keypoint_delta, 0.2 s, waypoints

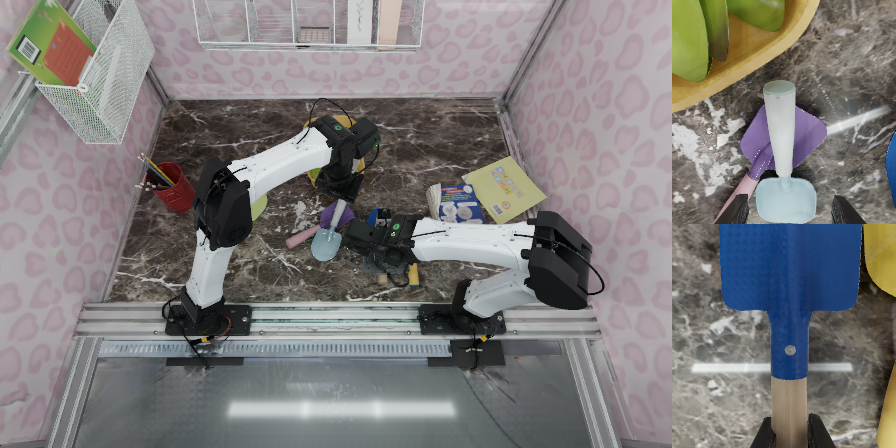R 107 817 312, 1 97 25, 100 0 -1, 18. L 8 765 471, 5 100 9, 92 -1 -39, 46. Camera 877, -1 89 46, 100 1 0

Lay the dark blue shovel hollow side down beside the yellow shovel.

R500500500518500500482500500 L497505496495503485486501486
